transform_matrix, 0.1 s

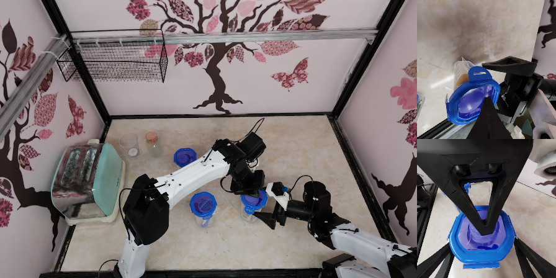R 227 -108 121, 40 86 -33, 91 -42 -1, 91. L 234 -93 160, -11 -47 -88, -22 -85 48, 0. Camera -125 51 882, 64 1 -77, -1 -100 -2
right matrix: 0.150 0.905 0.397 0.227 0.291 -0.425 0.857 -0.108 0.945 -0.013 -0.327 0.121; gripper: 0.091
left matrix: 0.969 -0.220 -0.113 0.234 -0.248 -0.849 -0.467 -0.093 0.007 0.481 -0.877 0.160; gripper: 0.000

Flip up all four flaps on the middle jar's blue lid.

right matrix: 0.137 0.906 0.400 0.226 0.284 -0.423 0.861 -0.107 0.949 -0.005 -0.315 0.113; gripper: 0.092
left matrix: 0.969 -0.220 -0.114 0.232 -0.248 -0.873 -0.421 -0.087 -0.007 0.436 -0.900 0.149
